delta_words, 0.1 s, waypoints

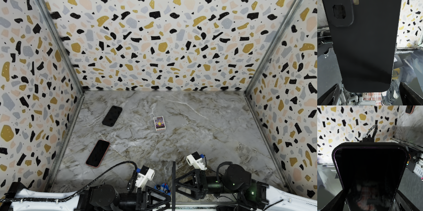R 75 631 186, -100 6 0, 6 100 -1, 74. L 32 629 133, 100 -6 -1, -6 -100 -1, 86. Camera 889, 1 76 65, 100 -1 0

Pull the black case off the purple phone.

R tipnear 1 ccw 1 close 24 L right 1 away 5 tipright 1 open 1
